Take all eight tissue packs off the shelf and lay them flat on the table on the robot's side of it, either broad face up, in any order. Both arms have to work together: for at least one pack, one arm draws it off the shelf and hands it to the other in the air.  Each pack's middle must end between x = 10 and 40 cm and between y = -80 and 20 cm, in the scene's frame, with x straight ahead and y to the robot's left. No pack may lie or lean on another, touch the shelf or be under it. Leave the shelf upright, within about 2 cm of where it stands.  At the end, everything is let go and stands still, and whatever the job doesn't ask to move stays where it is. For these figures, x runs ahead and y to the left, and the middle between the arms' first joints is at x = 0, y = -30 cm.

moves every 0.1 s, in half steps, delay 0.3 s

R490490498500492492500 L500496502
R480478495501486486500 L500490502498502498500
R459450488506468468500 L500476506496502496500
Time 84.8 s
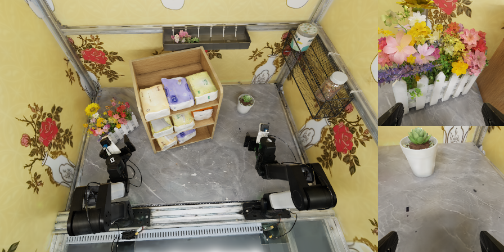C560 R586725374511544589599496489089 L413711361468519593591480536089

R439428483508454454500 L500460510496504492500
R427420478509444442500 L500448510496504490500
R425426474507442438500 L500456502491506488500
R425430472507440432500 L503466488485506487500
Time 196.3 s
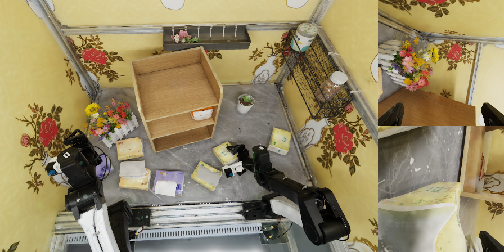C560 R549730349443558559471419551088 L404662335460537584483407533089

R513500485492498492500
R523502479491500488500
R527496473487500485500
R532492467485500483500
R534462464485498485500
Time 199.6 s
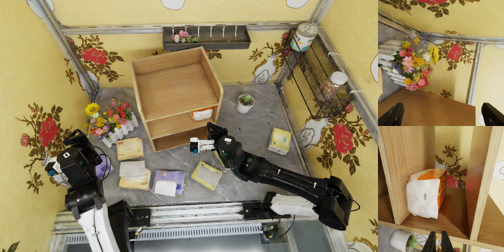C560 R520676360467523592490403521006 L404662335460537584483407533089

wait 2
R497502512498498500505
R493502524
R482500549496496498500
R472494573494494500500
R466492584494492500500
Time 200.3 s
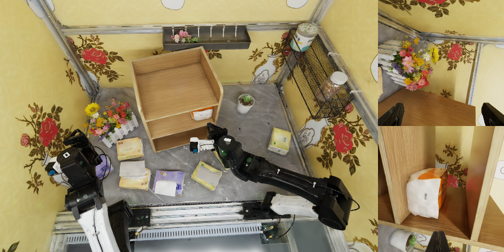C560 R520677361468523592489403521000 L404662335460537584483407533089

R462494584494490500500
R463504568492490500500
R465510558492490500500
R474530535490490500500
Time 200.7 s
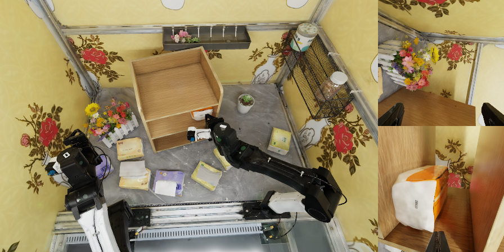C560 R518677374471527592488404524000 L404662335460537584483407533089

R483546517488492497500
R490562504484492495500
R492570500482494495500
R498574492482496495500
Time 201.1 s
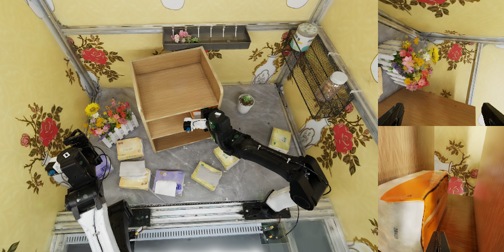C560 R514679383469530590487405527000 L404662335460537584483407533089

R503580484480496495500
R508582466480496493500
R512584451478496491500
R519580435479496489500
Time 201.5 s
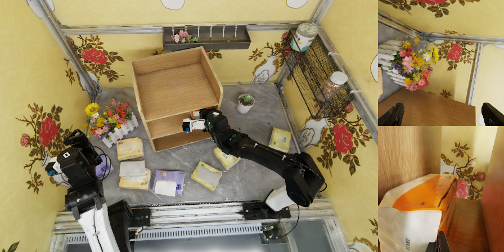C560 R513683384468532589487405529000 L404662335460537584483407533089

R526578423477496487500
R523564429481496485500
R521548441485498485500
R516522457491498488500
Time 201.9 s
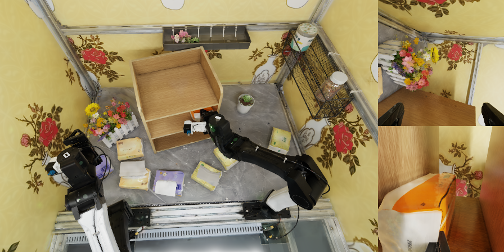C560 R514683381467529590491404527000 L404662335460537584483407533089

R516496469496500490500
R513480483500500494500
R508466492504500496500
R497468516
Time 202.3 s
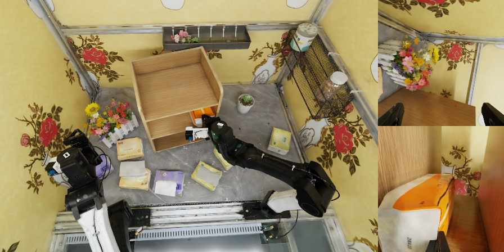C560 R515682374466529589490404527000 L404662335460537584483407533089

R490472538
R485490551498498498500
R483516559492498494500
R484542539488494493500
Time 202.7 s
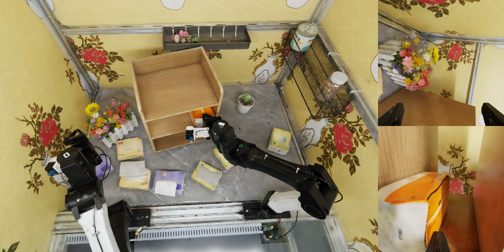C560 R515678374467527590489404525000 L404662335460537584483407533089

R485552519486494493500
R490564504482492493500
R492574500480494493500
R498574492480496493500
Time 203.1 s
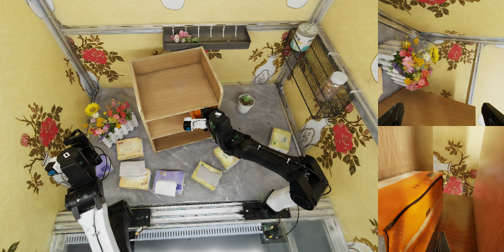C560 R514679383469529591488404527000 L404662335460537584483407533089

R503578484480496493500
R508580468478496493500
R512584453478496491500
R519582437479496489500
